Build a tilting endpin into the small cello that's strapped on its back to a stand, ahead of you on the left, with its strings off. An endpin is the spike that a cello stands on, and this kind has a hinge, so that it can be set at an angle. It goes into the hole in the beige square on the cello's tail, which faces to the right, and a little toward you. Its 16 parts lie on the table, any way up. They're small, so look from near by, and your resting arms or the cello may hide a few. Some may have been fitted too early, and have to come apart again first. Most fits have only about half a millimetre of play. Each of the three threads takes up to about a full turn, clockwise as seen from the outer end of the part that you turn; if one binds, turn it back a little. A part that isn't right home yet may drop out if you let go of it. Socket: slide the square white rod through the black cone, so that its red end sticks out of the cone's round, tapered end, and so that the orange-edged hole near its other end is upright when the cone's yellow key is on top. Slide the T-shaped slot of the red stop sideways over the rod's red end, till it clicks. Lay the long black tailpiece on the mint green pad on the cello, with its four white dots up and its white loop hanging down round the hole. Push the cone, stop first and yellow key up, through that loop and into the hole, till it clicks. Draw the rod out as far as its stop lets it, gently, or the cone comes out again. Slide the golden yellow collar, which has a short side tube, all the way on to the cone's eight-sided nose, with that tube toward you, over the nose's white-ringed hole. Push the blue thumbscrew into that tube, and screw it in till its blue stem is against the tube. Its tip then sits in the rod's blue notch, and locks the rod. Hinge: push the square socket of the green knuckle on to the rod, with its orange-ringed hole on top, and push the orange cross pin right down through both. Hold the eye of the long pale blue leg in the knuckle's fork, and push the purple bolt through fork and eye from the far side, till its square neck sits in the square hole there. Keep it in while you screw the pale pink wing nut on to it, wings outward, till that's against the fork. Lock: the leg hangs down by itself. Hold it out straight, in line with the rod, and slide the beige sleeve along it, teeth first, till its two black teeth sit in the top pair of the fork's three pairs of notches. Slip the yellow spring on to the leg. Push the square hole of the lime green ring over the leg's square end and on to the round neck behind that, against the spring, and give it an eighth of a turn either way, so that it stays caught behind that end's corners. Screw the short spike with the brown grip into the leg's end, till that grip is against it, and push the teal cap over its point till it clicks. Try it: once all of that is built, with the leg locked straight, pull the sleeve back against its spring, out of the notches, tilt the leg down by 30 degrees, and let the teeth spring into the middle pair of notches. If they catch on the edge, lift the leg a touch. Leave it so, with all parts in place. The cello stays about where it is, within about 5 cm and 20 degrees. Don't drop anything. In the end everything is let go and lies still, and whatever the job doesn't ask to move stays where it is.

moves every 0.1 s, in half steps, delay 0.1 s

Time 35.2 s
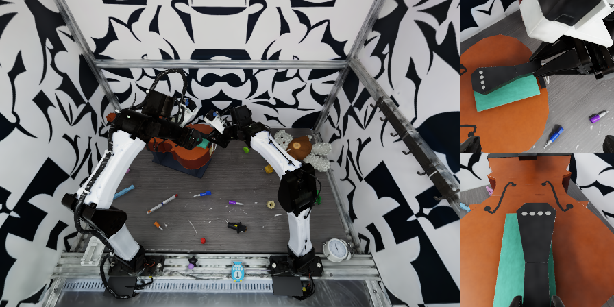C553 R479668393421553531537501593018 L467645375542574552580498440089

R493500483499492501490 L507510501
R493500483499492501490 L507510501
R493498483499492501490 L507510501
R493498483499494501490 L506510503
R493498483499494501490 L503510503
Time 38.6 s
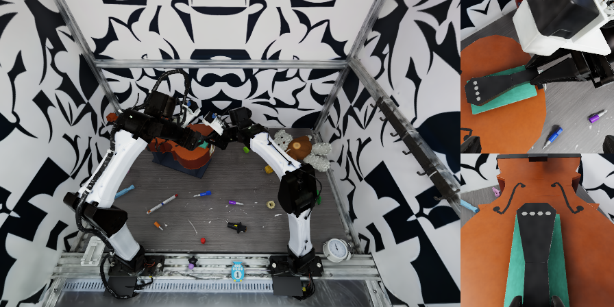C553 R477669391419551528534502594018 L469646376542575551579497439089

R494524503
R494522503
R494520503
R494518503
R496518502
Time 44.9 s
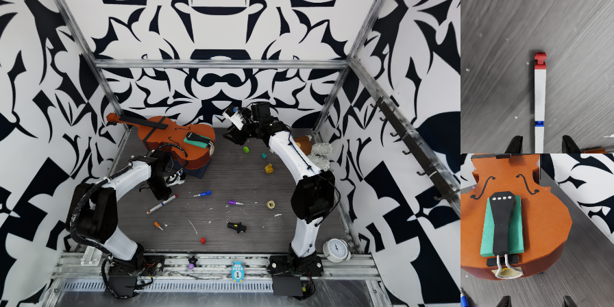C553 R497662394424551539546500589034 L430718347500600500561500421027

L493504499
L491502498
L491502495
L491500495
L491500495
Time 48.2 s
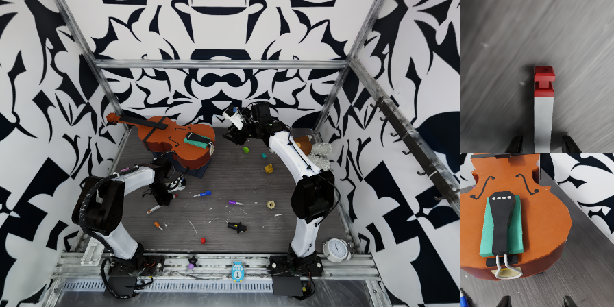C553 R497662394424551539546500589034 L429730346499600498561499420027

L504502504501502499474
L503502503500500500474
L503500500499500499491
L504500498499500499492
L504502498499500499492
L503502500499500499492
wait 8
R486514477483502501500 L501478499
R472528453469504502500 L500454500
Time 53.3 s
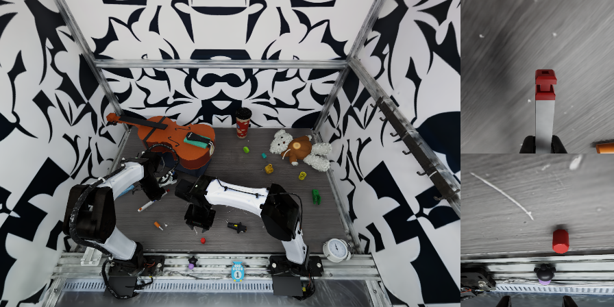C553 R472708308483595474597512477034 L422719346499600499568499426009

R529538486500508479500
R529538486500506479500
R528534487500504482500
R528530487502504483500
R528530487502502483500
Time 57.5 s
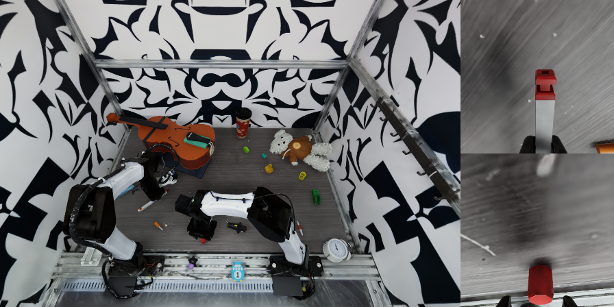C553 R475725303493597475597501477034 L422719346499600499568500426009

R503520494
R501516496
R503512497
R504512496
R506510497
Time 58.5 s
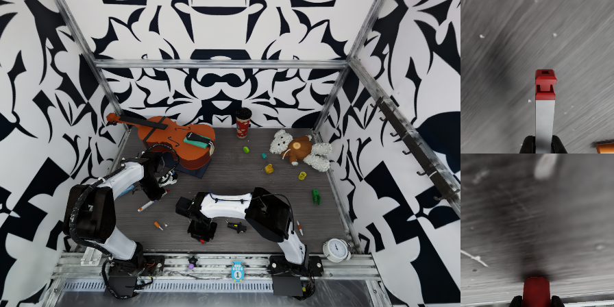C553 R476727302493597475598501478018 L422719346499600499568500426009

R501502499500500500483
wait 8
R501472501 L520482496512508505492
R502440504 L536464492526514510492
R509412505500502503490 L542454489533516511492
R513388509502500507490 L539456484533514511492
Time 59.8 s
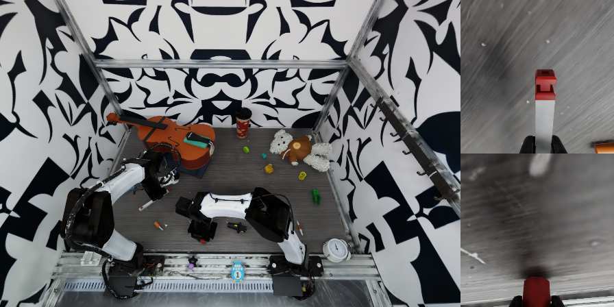C553 R476726302495597474598500479018 L426716346498600506563506423009

R522376509502500510490 L526468486527508511492
R532370510503500511490 L522478485526506513492
R539370511504502514490 L523480486529506510492
R549378512502502513490 L523476486530506508492
R556382510502500513490 L524476492531504504492
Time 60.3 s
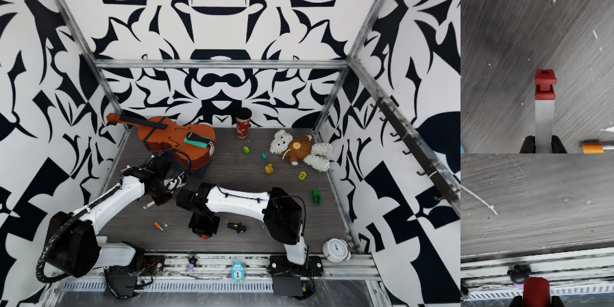C553 R479709302491597476598504480018 L434708343496597525554523419009

R558386504502500515490 L525478493533504503492
R559388500502498515490 L525482493534504501492
R561390504501496523490 L529480494535504500492
R563394511501492525490 L531478498538504497492
R556408513498490526490 L529480504535502494492
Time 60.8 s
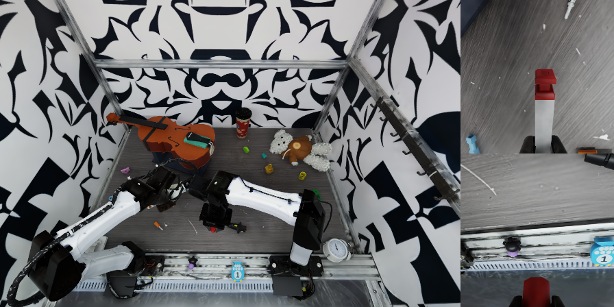C553 R489692304484596477598512482018 L441703340500590543547538421009

R533428527499484531490 L533480503539502489492
R508444542499476537490 L540476501545502486492
R482462562501474544490 L547474499546502482492
R466470574505472548490 L548472503544502478492
R461478562505474542490 L536476511537496480492
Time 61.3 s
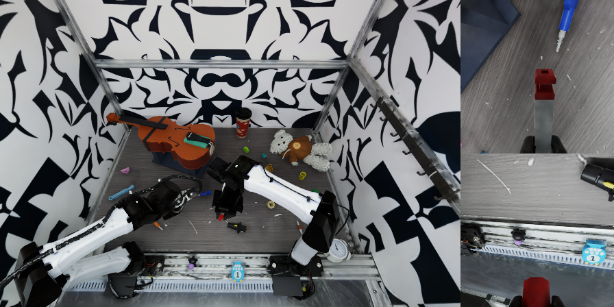C553 R494685312471592474596527490018 L449700337510579561543552426009

R454486566508476542490 L536480511534496477492
R453484573511478545490 L539482511534496474492
R454484577511480545490 L539482508533498473492
R456486587515480546490 L541480505534500469492
R458488589518478549490 L545478503535500464492
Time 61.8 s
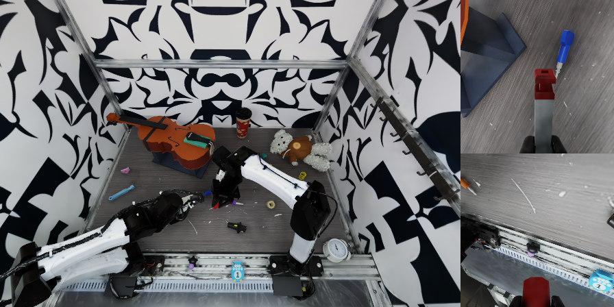C553 R489689325458586470590544501018 L456699336521566572545559433009

R462484578518480546490 L541478502531498466492
R461478573521482546490 L541476499529498462492
R461472564522482547490 L538472499529498459492
R462466557522484544490 L535474497526498459492
R466460534519488536490 L523474502521496468492
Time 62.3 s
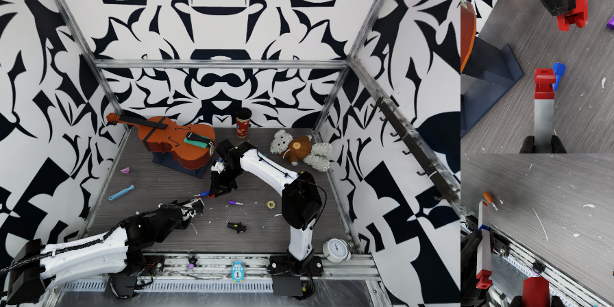C553 R484693338446579470579560513018 L463699333534552578550560438009

R470456513513494528490 L515472508516492474492
R473454500510496522490 L508474510512492481492
R477454493507498517490 L503480506509494484492
R479454487505498515490 L502488504506494487492
R482454484504500514490 L500490503505494488492
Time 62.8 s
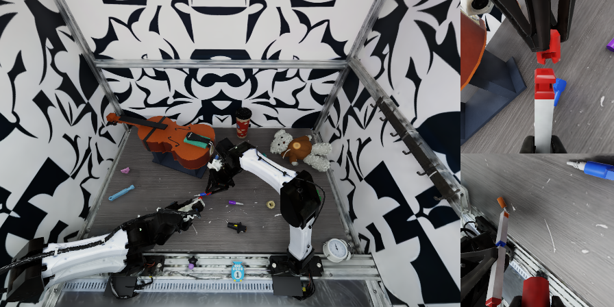C553 R481693339441576472574565519018 L466697333538544581556559442009

R485452487504502514490 L500492503505496491492
R488450486504502514490 L500492503503496494492
R490446493505502515490 L501496501
R493446496505502515490
R494448500505504515490
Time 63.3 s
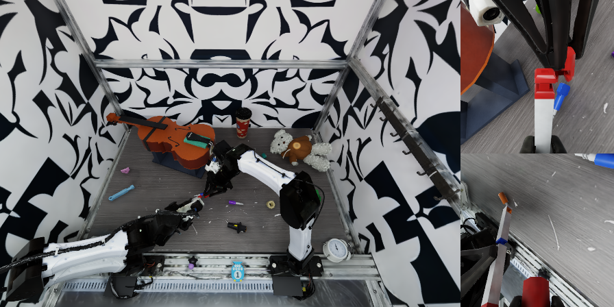C553 R479693337441575470574565519018 L466696334538541583560558445009

R494450500506504514490
R494450500506502514490
R494450500506502514490
R494456500505502512490
R493470502502502510490
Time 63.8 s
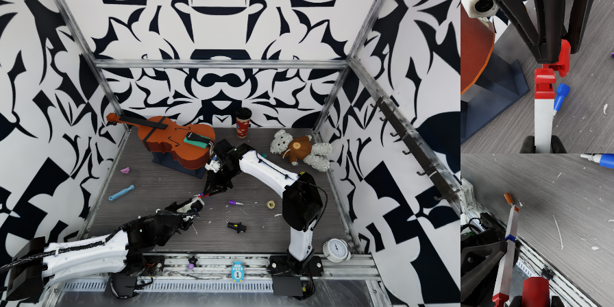C553 R479689337439574472572567520018 L466696334538541583560558445009

R494486503
R496496504
R499500504
R499500504
R500500506
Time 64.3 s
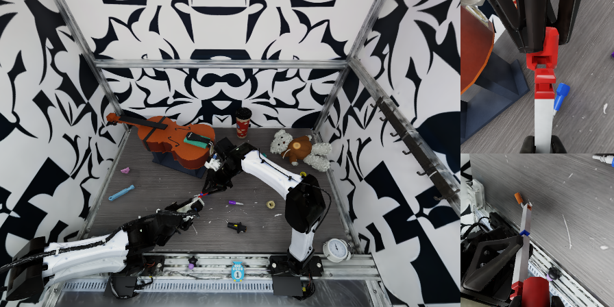C553 R478686336436572473570569520018 L466696334537541583560558445009

R499500504
hold
hold
R501504501
R501506501
R500504500
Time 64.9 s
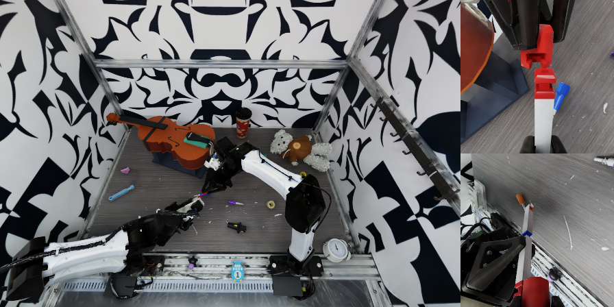C553 R478686337436572473569569520018 L466696334537541583560558445009

R500506500
R500504500
R501504501
R500504500
R500504500
R500504500
R500504500
R500504500
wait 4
R500504497
R500506494
R501506496
R500506497
R501506496
R501506496
R501506496
R501504496
R501502496
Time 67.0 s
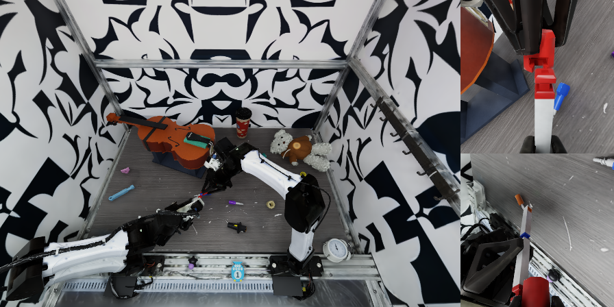C553 R478687337436572473569569520018 L466696334537541583560558445009

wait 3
R501496499
R500496500
R500496500
R500494497
R498494493
R498494493
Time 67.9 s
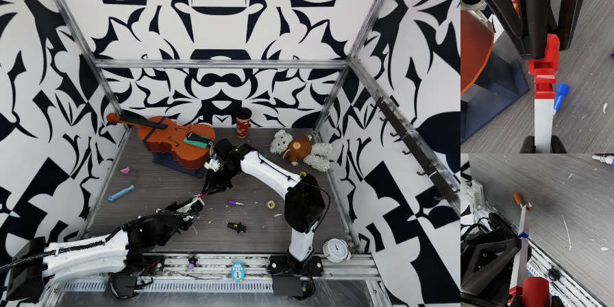C553 R478687336436572472570569519018 L466696334537541583560558444009

R500492494
R500492497
R501492499
R501492499
R501492499
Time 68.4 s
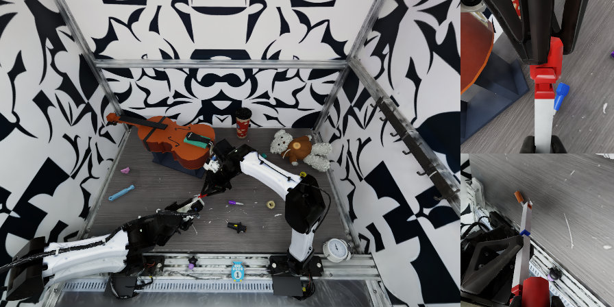C553 R478687335436572472570569519018 L466696334537541583560558444009

R500494500
R500494500
R500494500
R500496500
hold
hold
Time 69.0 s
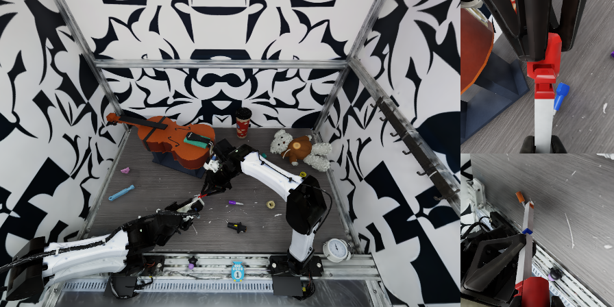C553 R478686335436572473570569520018 L466696334537541583560558444009

R499500499
hold
R500498497
hold
R500498497
hold
R498500496
R498498496
R497496492
R497494489
R495494490
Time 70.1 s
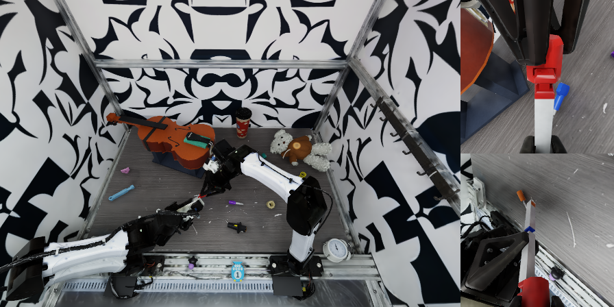C553 R477686334436572473570569520018 L466696334537541583560558444009

R497496494
hold
hold
hold
R495492488497496503490 L496504502
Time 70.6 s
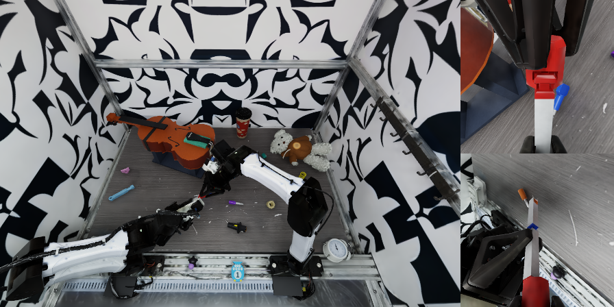C553 R477685333436572473570569520018 L466696334538541583560558444009

R489484474495492506490 L493508502499498504492
R484476461491490510490 L490512502499498507492
R485476463491490510490 L492512500
R490480472492492509490 L492510500
R490480472491492510490 L493510502
R490480472491492510490 L493510502
R490480472491492510490 L490510502
R490480472491492510490 L493510502
R490480472491492510490 L493510502
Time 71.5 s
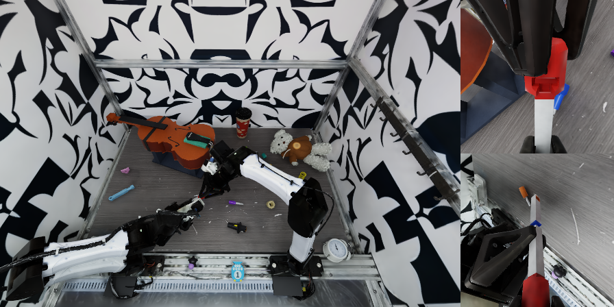C553 R476685331437572473570569520018 L466696334537541583559559444009

R492480474492492509490 L494510500
R493484481493494507490 L494506500500498500492
R494486486495496506490 L497502500
R495490490496498504490 L499500499500500497492
R497492494497498503490 L500498500
R499496499499500501490 L500496500
R502500504501502499490 L503494500501502496492
R502500504 L503494500
R502500504 L503494500
R502500504 L503494500
R502502504 L503496500
R502502504 L503496500
R502502504 L503496500
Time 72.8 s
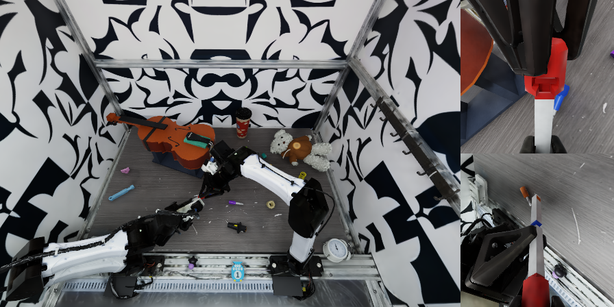C553 R476684331436572473570569520018 L466696334538541583559558444009

R502504504
R502504504
R502502504
R502504504
R502502504
R502504504
R502502504
R502502504
R502502504
R502502504
R502502504
R499502504
R499502504
R500502503
R500504503
R500504503
R500504503
R500504503
R500504503
R500504503
R503506508501502499518
R505508512504504496518
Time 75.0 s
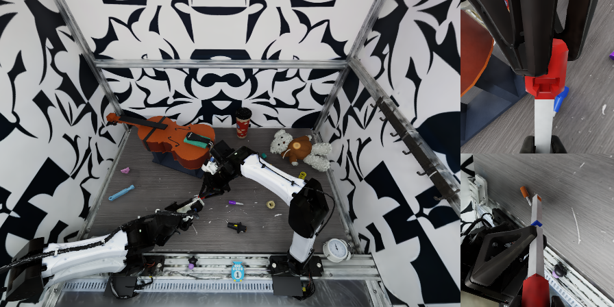C553 R476684331436572473570569520019 L466695334539540583559558444009

R505508512503504497516
R503504508 L496508499
R522482514 L493512499497498506492
R539460522 L493512499497498506492
R562452515510494498500 L493512499497498506492
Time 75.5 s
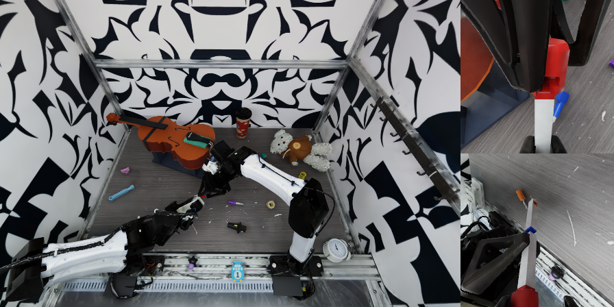C553 R477684333437574475571567520035 L467694334540538583561557444009

R577454505517486496500 L493512499497498506492
R579482472525474490509 L494512500497498506492
R575498452532466488509 L496510499
R571520445539462487505 L497506500
R568538446539460484500 L497504500
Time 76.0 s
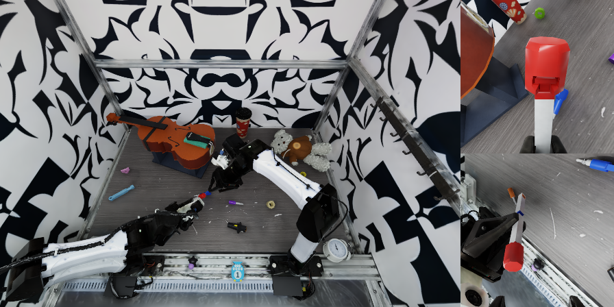C553 R489679333441579482571561535043 L467695334540540583560557444009

R563546451539460484500
R560548460542460484500
R558548466543460485500
R555548469545458486500
R554550473543458488500
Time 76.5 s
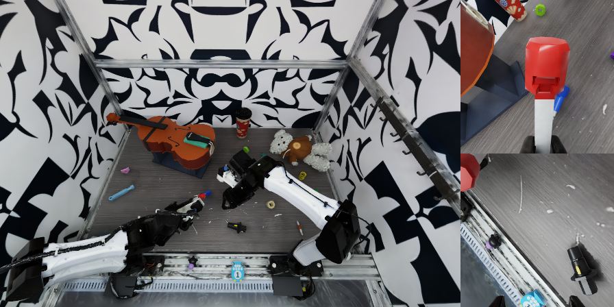C553 R502687323454588488565542563043 L466695334538540583559558444009

R555554477542458487500
R556560480542458487500
R554564482542458484500
R552568485539460484500
R543562491535462485500
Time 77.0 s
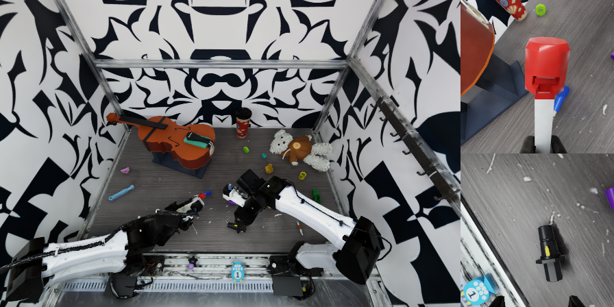C553 R513699316465594500550519584043 L466695334538540583560558444009

R535554497529468489500
R520546502522476493500
R507542504517482496500
R502536504513488498500
R499532501508490500500
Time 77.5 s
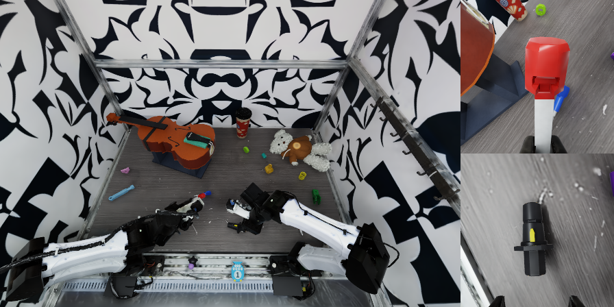C553 R519709315471595508537503593043 L466695334538540583560558444009

R499526501506492500500
R500524500506492500500
R501524499504494498500
R501526496501494499500
R504526496501494499500
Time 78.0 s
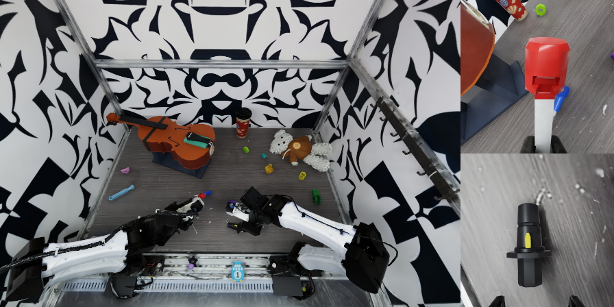C553 R519713315471595512535499594043 L466695334538540583560558444009

R503522497
R503518494
R503512494
R503512494
R505512494
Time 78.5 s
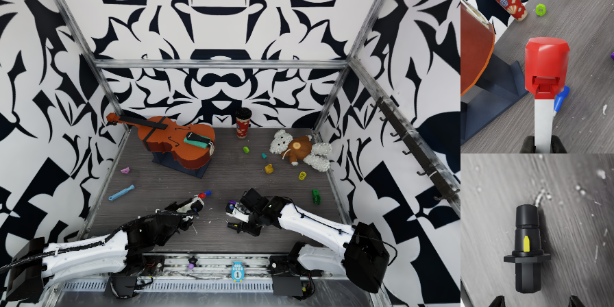C553 R519715316470595513534498594043 L466695334538540583560558444009

R507512493
R505512494
R503508494
R500504497
hold
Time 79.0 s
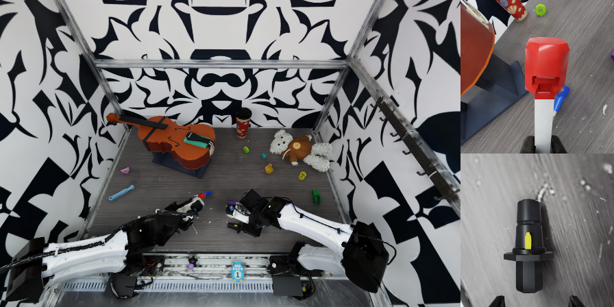C553 R520716315471595512533498595043 L466695334538540583560558444009

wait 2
R496516496497500500500
R493530496496500499500
R491532495
R489528498
R486520501499500504500
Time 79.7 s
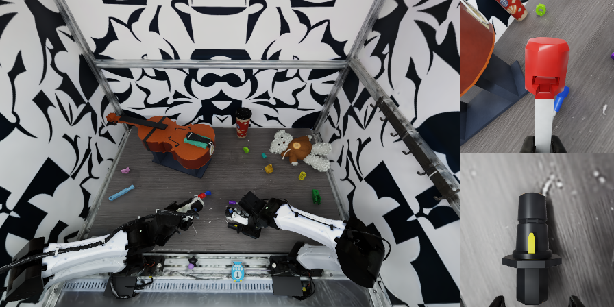C553 R520721314474596509531499595043 L466695334538540583560558444009

R487518502
R489514501
R489512501
R489512501
R489516501
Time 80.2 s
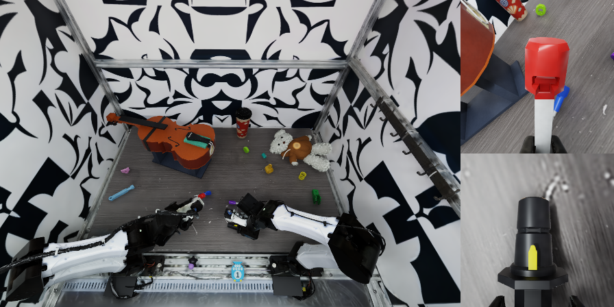C553 R519725315473596509531499595043 L466695334538540583560558444009

R492514500
R492508500
R492500500
R493498499
R496498499
